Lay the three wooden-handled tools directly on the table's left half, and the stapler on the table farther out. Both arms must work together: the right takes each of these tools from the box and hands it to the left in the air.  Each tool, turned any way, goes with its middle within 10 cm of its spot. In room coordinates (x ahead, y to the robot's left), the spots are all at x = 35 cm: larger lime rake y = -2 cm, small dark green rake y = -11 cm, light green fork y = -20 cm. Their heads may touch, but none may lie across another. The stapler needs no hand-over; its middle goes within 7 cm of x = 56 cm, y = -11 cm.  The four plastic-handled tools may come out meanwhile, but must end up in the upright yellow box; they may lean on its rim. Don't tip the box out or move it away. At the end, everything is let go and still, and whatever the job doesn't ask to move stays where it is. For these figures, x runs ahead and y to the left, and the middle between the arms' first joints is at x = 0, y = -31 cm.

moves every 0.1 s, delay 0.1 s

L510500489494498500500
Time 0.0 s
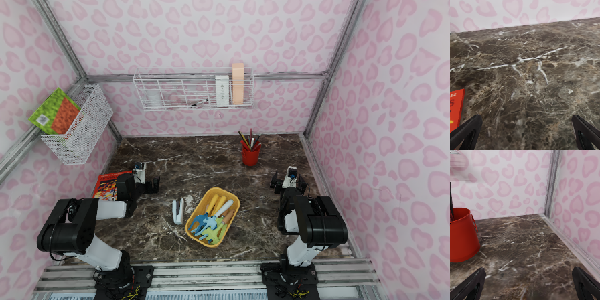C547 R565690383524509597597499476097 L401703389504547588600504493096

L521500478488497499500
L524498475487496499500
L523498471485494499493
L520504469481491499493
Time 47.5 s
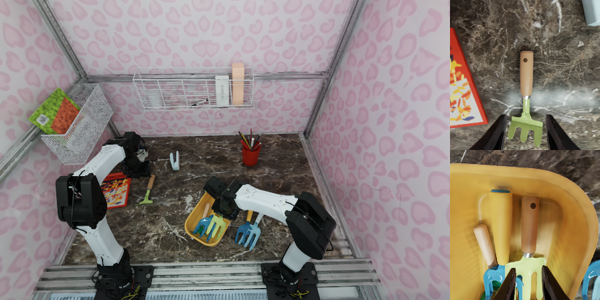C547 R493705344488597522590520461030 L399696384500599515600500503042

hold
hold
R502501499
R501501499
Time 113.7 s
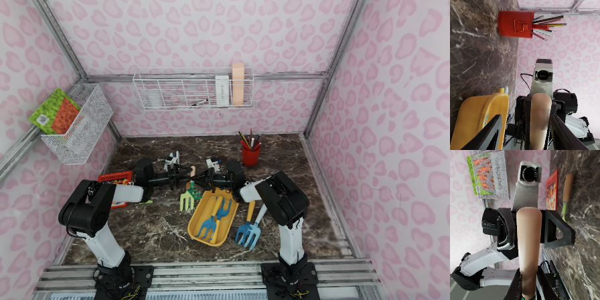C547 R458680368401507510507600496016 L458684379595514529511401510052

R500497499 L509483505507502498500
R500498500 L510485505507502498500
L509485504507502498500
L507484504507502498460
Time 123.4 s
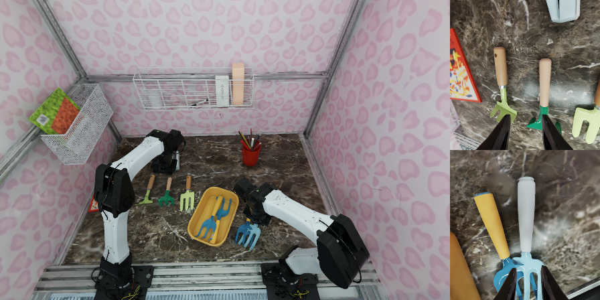C547 R528704337514597518585498447029 L421694385468595506595531503033

L500504499
L500504499
L500504499
L500503499
L500503499
L500503499
L500503499
L500503499
L500502500
hold
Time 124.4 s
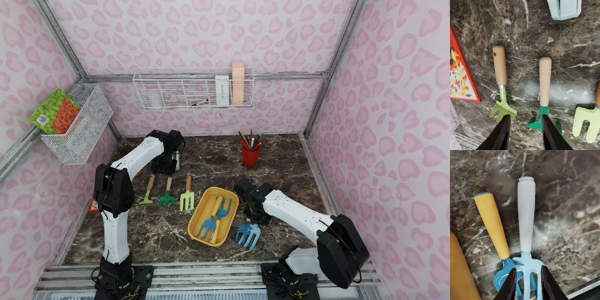C547 R528704337514597518585498447029 L421694384469595505595531503033

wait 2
R501514503
R503527506
R504535508
R501534510
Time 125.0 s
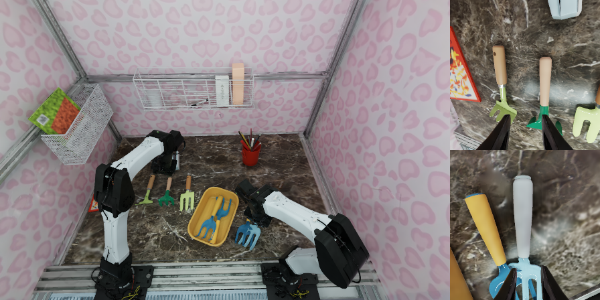C547 R531710337515598516584496446029 L421694384469595505595531503033

R498526512
R496519512502498502500
R496513510502498501493
R498512505500498500493
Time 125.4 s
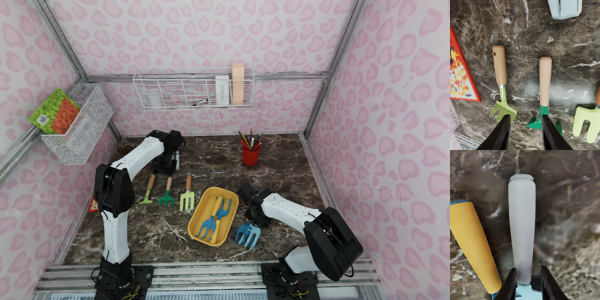C547 R531717339514597518584498446025 L421694384469595505595531503033

R498507503
R499505502
R500504501499499499478
R500504500499499499478
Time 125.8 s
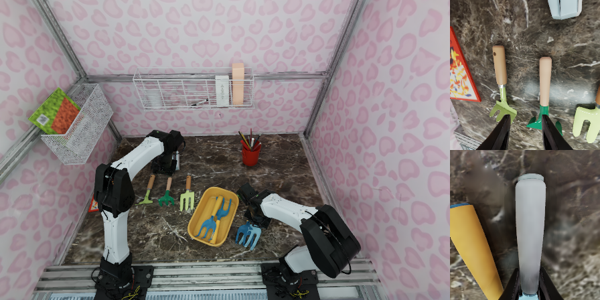C547 R530718340513597519585499447020 L421694384469595505595531503033

R501504499499499499483
R501504500499499499483
R501504500499499499483
R501494499
R501483499
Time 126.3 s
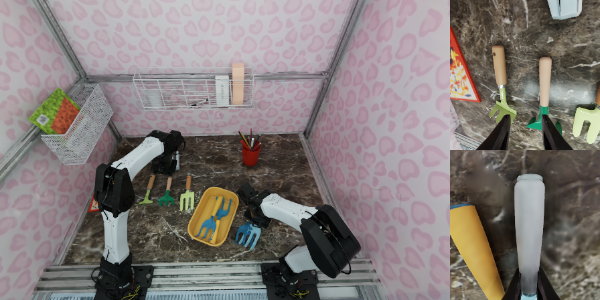C547 R530718340512597519585499447018 L421695385469595505595531503033

R501467499
R500452501
R499441502
R501439499
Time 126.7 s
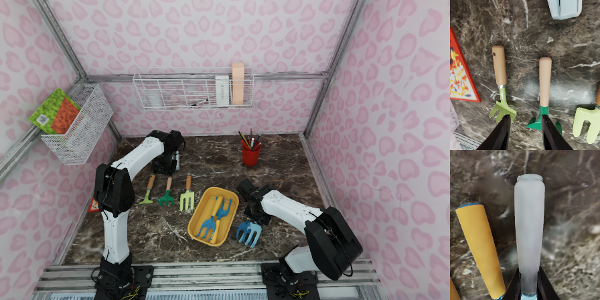C547 R529708342512597519585499448018 L421695385469595505595531503033

R504441495
R505442492
R506458492
R506474491
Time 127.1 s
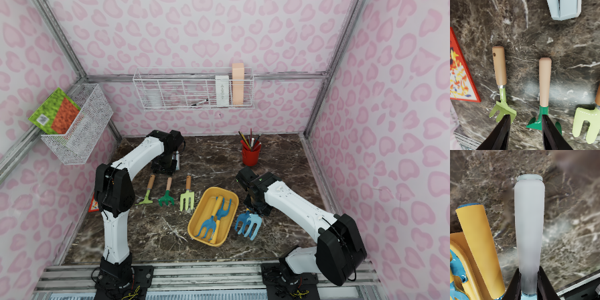C547 R528694343512597519585500448018 L421695385469595505595531503033

R506488491
R504490494
R502490497
R501490499
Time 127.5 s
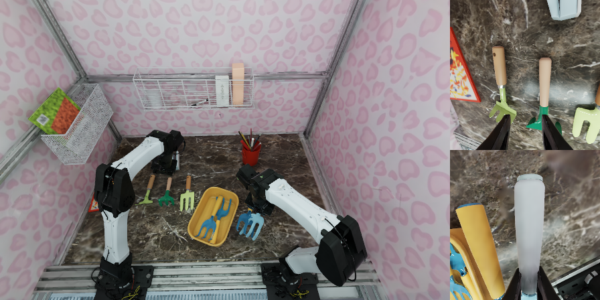C547 R530691341514598516585496448018 L421695385469595505595531503033

R500490500
R499492502
R499496502
hold
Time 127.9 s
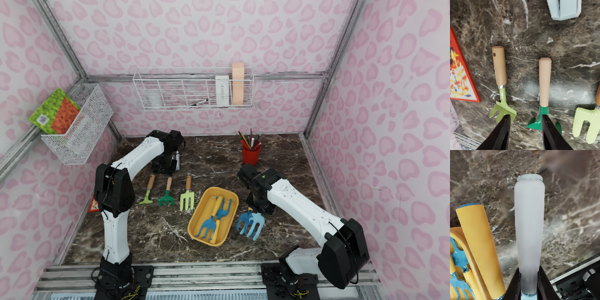C547 R530689340513598518585498448018 L421695385469595505595531503033

hold
hold
R485498502500501500490
R470496504500502500490
R459494506500503499490
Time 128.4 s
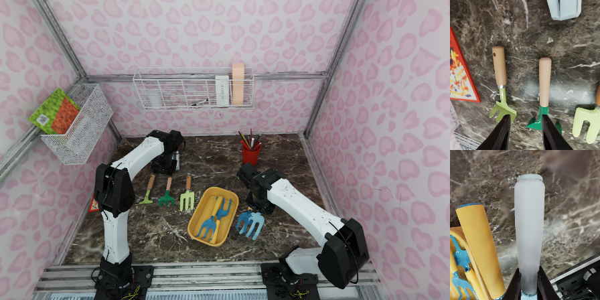C547 R526688341512598518586499448018 L421695385469595505595531503033

R456499506500505499490
R459502505500507498490
R461503504500508498490
R461503505500508498490
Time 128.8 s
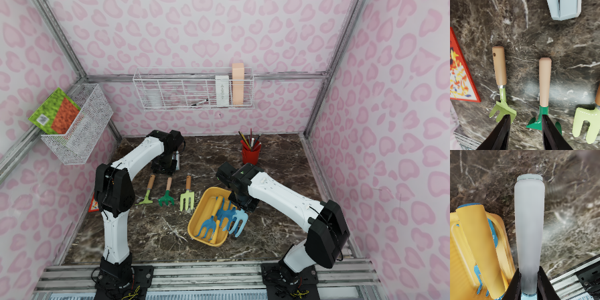C547 R510687342512598517585499447018 L421695385469595505595531503033

R461503505500508498490
R461504505500507497490
R461509504500507497490
R462514503500506496490
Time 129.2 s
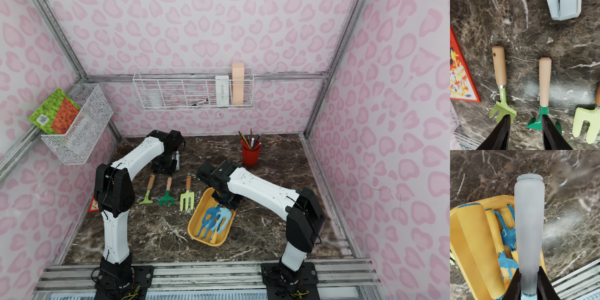C547 R497687344512598517583500444018 L421695385469595505595531503033

R470516502500506496490
R482527501500505496490
R493534501500504496490
R498533501500503497490
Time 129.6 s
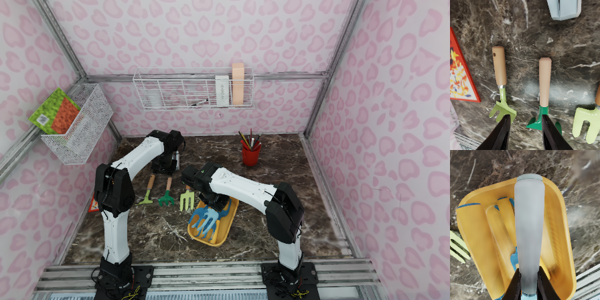C547 R487692345513598516580499440018 L421695385469595505595531503033

R500535501500502497490
R499533501
R500531500
R500528500
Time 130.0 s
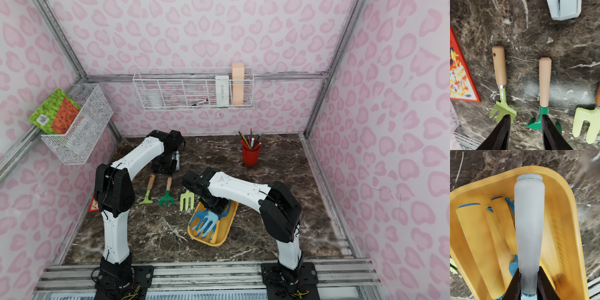C547 R487698345514598516579499439018 L421695385469595505595531503033

R500525500
R501521500
R502520500
R503520499500500497490
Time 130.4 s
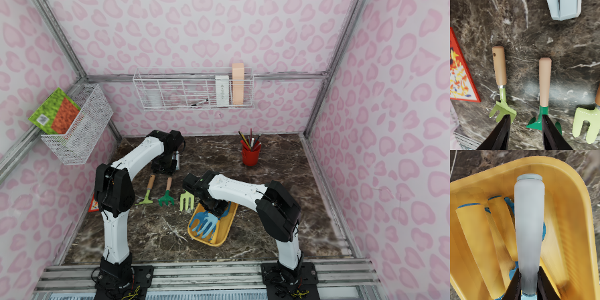C547 R486703345513598516579500439018 L421695385469595505595531503033

R503521498500500496490
R504520498500500496490
R504518498500500496490
R504517498500500496490
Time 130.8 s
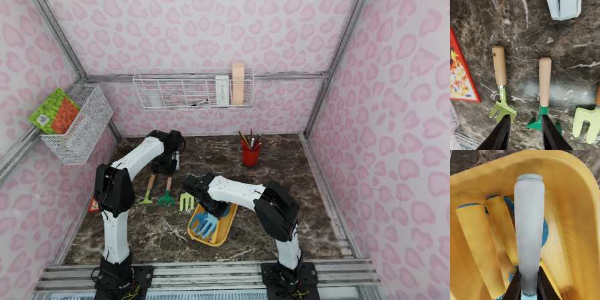C547 R486705345513598517579500439018 L421695385469595505595531503033

R504515498500500496517
R504514498500500496517
R505513498499500496515
R506513497499500495500
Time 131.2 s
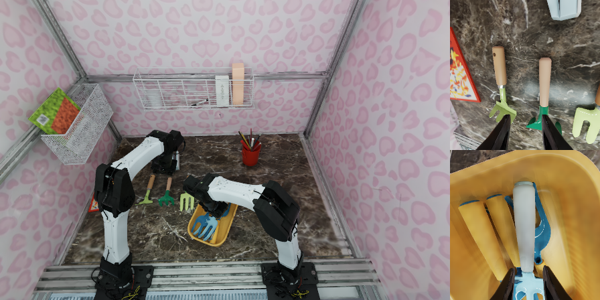C547 R485706346512598517579501439034 L421695385469595505595531503033

R506513497499500495500
R506513497499500495500
R506512497499500496500
R505508497499500497500
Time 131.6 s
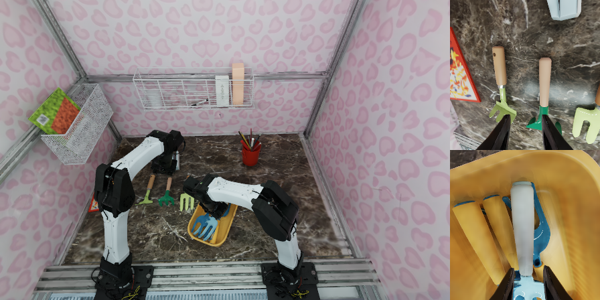C547 R486708345514598517579499439034 L421695385469595505595531503033

R502503499
hold
hold
R498486498
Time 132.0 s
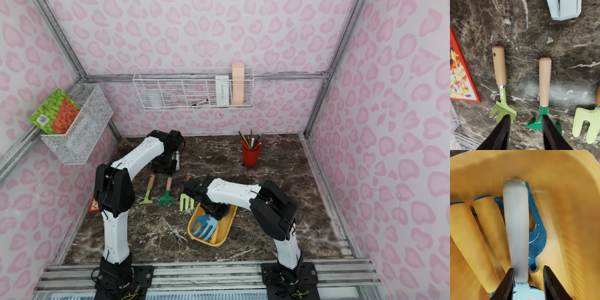C547 R487709345516597516579497439034 L421695385469595505595531503033

R496472496
R499454499
R505442503
R522449509499500499512
R536459513499500498512
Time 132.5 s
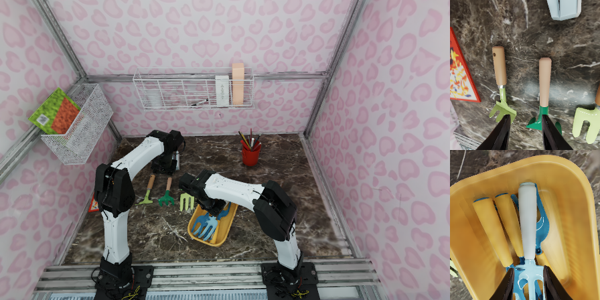C547 R484697346514597518579500439039 L421695385469595505595531503033

R542470514499500498507
R542475517499499499513
R539479516499497499512
R538482515499496499507
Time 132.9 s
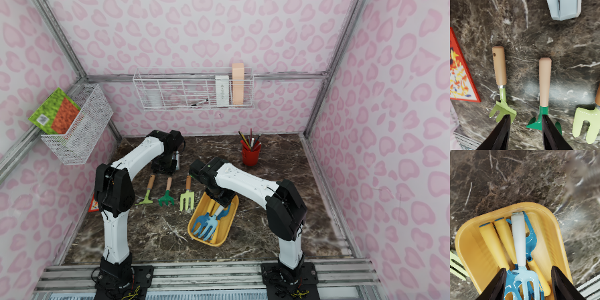C547 R494691352516597517578498437054 L421695385469595505595531503033

R528486508499496499500
R523487506499496500512
R521488505500496500512
R521488505500497501507
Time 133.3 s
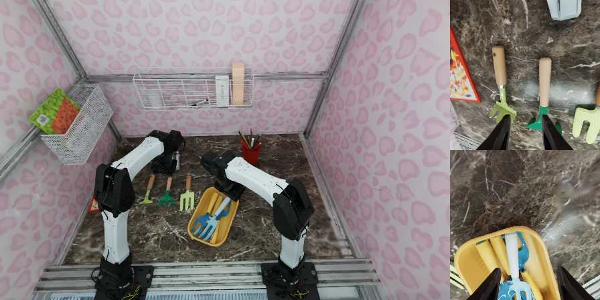C547 R502689357517597516579497438069 L421695385469595505595531503033

R520487505
R516487504
R513489503
R512489502
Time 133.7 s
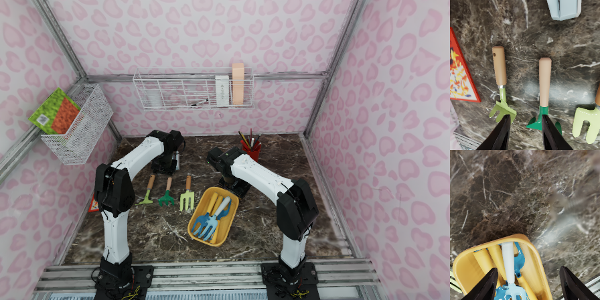C547 R507688359517597516579497438070 L421695385469595505595531503033

R512489502
R512488502
R510489501
R508489500
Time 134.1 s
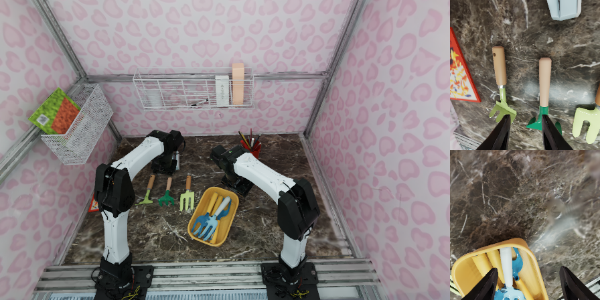C547 R509687361517597516579496439070 L421695385469595505595531503033

R505490498
R504490498
R504490498
R504490498
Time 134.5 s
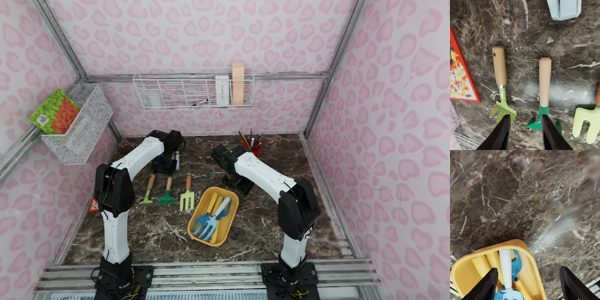C547 R510687361517597516579496439070 L421695385469595505595531503033

R503491498
R502494498
R500498498
hold
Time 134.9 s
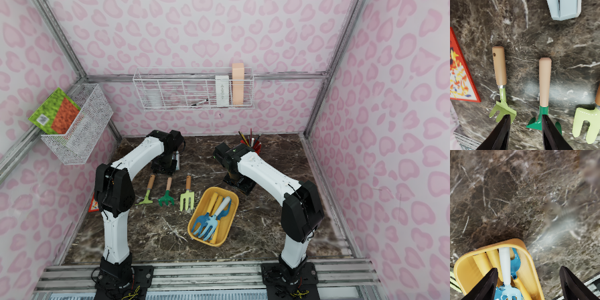C547 R511685361516597517580498439070 L421695385469595505595531503033

R498500500
hold
hold
hold
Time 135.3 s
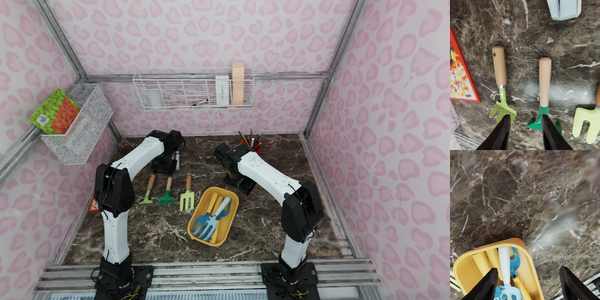C547 R511685360515597517580498440070 L421695385469595505595531503033

hold
hold
hold
hold
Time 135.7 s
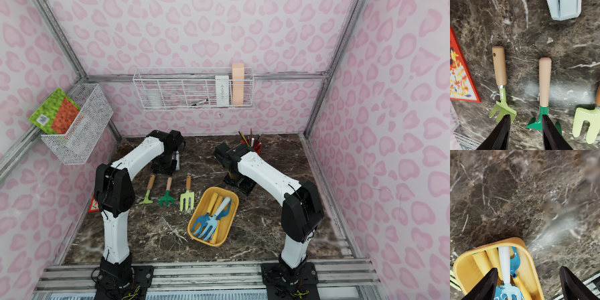C547 R511685360515597516580498440070 L421695385469595505595531503033

hold
hold
hold
hold
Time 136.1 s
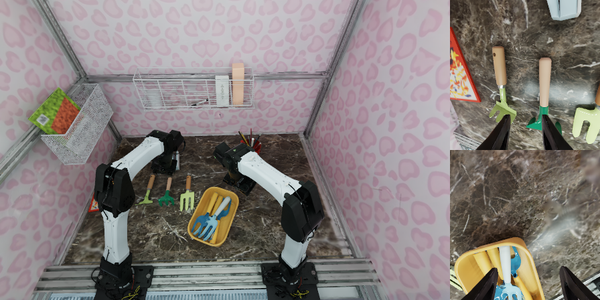C547 R511684360515597517580498440070 L421695385469595505595531503033

hold
hold
hold
hold
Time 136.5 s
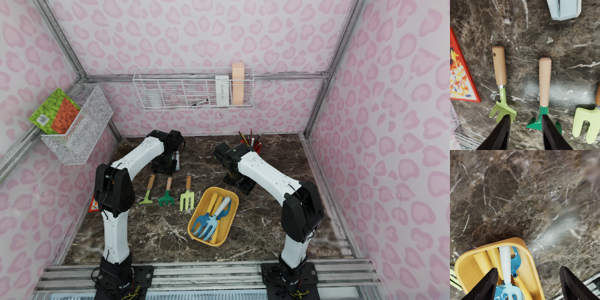C547 R511684360515597517580498440070 L421695385469595505595531503033

done
